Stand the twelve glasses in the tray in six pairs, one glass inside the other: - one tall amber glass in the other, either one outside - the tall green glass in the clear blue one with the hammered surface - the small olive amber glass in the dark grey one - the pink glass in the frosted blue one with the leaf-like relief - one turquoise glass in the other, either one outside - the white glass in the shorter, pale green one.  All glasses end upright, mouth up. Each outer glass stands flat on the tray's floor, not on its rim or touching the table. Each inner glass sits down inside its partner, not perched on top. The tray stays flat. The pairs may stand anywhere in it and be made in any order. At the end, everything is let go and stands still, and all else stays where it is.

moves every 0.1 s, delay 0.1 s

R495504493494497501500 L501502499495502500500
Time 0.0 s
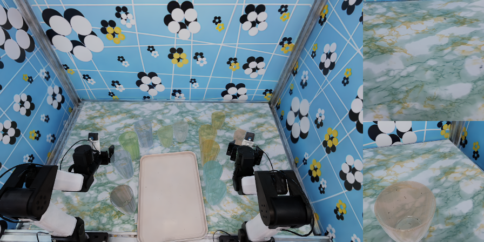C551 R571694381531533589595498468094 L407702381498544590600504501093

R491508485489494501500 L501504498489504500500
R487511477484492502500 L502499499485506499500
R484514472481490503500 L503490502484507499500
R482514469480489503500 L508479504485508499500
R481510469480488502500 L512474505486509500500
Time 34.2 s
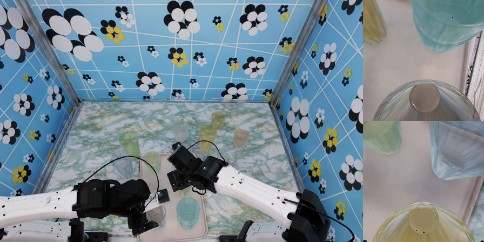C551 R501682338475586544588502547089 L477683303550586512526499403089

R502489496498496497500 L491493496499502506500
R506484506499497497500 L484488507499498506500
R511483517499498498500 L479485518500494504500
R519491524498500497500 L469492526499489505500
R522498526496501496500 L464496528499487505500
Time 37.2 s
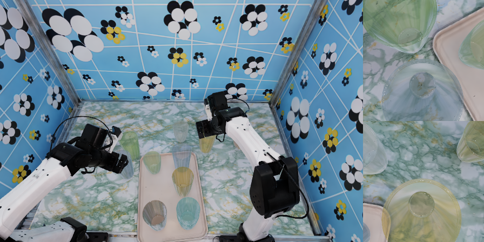C551 R530676387488587548596498527093 L436678351521586546592498461093

R498504500498498502500 L496504500498500503500
R498504500498498502500 L496504500498500503500
R498504500498498502500 L496504500498500503500
R498503500 L496503499
R499502500 L497502498
L497502498
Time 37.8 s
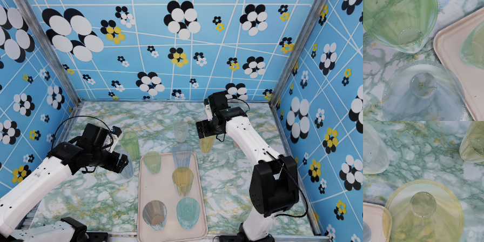C551 R529677387486587547596500528093 L436678351520587545592498461093

L498502498
L498501498
hold
hold
hold
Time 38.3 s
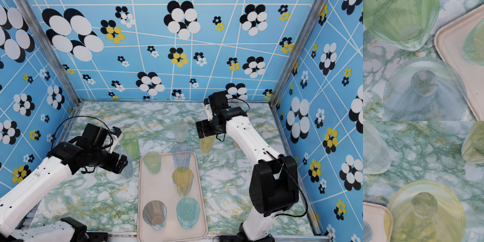C551 R529676388485587547596501529093 L435679351519588544592499461093

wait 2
R498509506501500499500 L504507508502500499500
R497517513502500500500 L508514516503500498500
R496523515501500500500 L508520518503500498500
R497526513 L507526514501500499500
R498523507500500499500 L504522508500500499500
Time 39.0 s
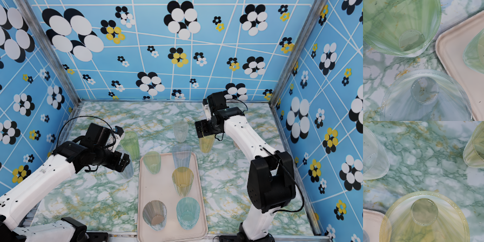C551 R528680391485587547596501529093 L437682354520587545592499461093

R499519504499500499500 L503517506500500500500
R500512502 L502512503
R500509501 L501509502
R500506500 L501508500
R500505499 L501508499
